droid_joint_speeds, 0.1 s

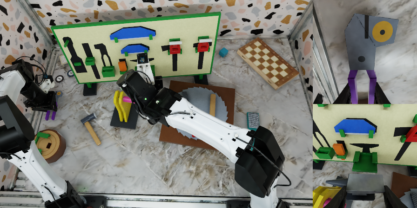R joints 53 114 99 -30 33 32, 391 66 210, 79 14 -59, 15 -99 -4, 58. L joints 25 124 96 -64 0 23, 364 474 39, -4 -2 -100, 3 -100 2, 33. Camera -13 -21 860, 44 7 -90, 3 -100 -6

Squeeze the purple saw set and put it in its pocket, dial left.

[-0.02, 0.18, 0.11, 0.10, -0.01, -0.02, 0.82, 0.00, -0.03, -0.01, 0.01, 0.02, 0.00, 1.00]
